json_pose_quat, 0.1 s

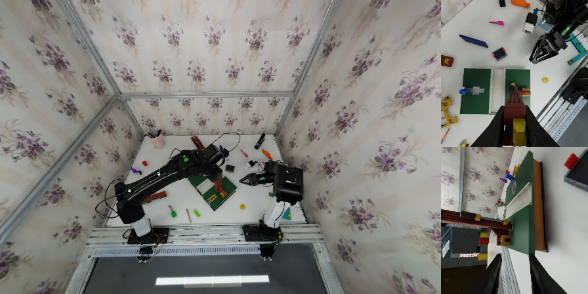R 258 -209 105, 4 95 -32, 34 -31 -89, 35. L 229 -65 269, 34 -40 -85, -74 -67 1, 24. Camera -128 -71 883, 65 -1 -76, -2 -100 0
{"right": {"position": [0.258, -0.209, 0.105], "rotation": [0.573, -0.801, -0.130, -0.117], "gripper": 0.035}, "left": {"position": [0.229, -0.065, 0.269], "rotation": [0.115, 0.879, -0.391, 0.247], "gripper": 0.024}}

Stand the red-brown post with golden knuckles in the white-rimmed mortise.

{"right": {"position": [0.258, -0.209, 0.106], "rotation": [0.573, -0.801, -0.130, -0.116], "gripper": 0.036}, "left": {"position": [0.230, -0.067, 0.263], "rotation": [0.113, 0.882, -0.389, 0.240], "gripper": 0.000}}
